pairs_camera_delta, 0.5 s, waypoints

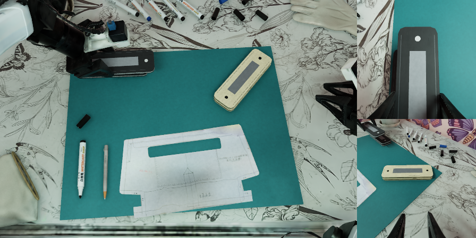R 303 -52 679, -66 -36 66, 66 -69 28, 29. L -158 -129 743, 54 23 81, 7 94 -32, 55. Camera 712, 0 -39 -92

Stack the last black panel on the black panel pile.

R: position x=+0 y=+0 z=+0 rotation rx=-0.2 ry=+0.0 rz=+0.2 grip=+1 | L: position x=-21 y=-16 z=+39 rotation rx=-3.0 ry=+2.1 rz=+1.0 grip=-11
